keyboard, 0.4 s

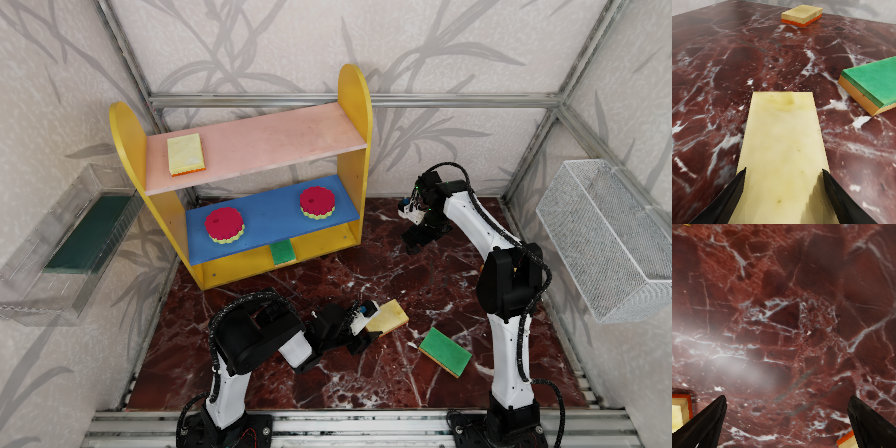R 250 779 579, -5 99 15, 82 -4 58, 93. L 99 863 364, 80 44 41, 46 -1 -89, 57. Camera 879, 0 77 64, 100 0 0

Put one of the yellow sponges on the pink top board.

R> d55 r3 s14 k3 q14 l4 L> a9 r14 s6 k3 j4 x11
